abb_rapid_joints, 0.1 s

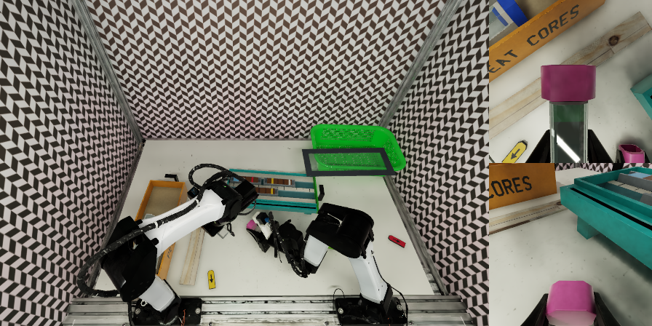R joints 52 124 30 75 2 0, 271 42 22, 60 73 -33, 77 -63 1, 35. L joints -44 88 68 -72 -27 -96, 238 185 140, 29 36 -89, 78 -63 0, 30. Camera -129 80 883, 63 -1 -77, -1 -100 1
T_ROB_R: MoveAbsJ [52.0,123.6,30.2,75.2,2.0,-0.4], vmax, fine, tool0;
T_ROB_R: g_MoveTo 35.4;
T_ROB_L: MoveAbsJ [-43.9,88.2,67.6,-71.8,-27.4,-96.2], vmax, fine, tool0;
T_ROB_L: g_MoveTo 29.9;

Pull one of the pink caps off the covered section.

T_ROB_R: g_MoveTo 26.2;
T_ROB_L: g_MoveTo 17.6;
